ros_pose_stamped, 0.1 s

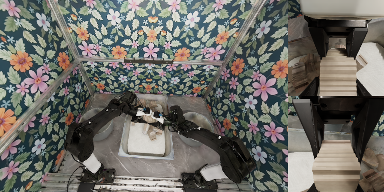R 289 -7 199, 23 90 -37, 97 -16 20, 36. L 294 27 220, 0 -78 -62, -97 17 -20, 52. Camera -118 34 865, 69 2 -72, 4 -100 1
right_pose: {position: {x: 0.2892, y: -0.0071, z: 0.1988}, orientation: {x: -0.594, y: -0.576, z: -0.477, w: 0.296}}
right_gripper: {position: 0.0359}
left_pose: {position: {x: 0.2936, y: 0.0268, z: 0.2202}, orientation: {x: 0.547, y: -0.715, z: 0.344, w: 0.266}}
left_gripper: {position: 0.0516}

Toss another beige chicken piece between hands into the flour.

right_gripper: {position: 0.0351}
left_pose: {position: {x: 0.2925, y: 0.0294, z: 0.2248}, orientation: {x: 0.542, y: -0.716, z: 0.345, w: 0.272}}
left_gripper: {position: 0.0530}
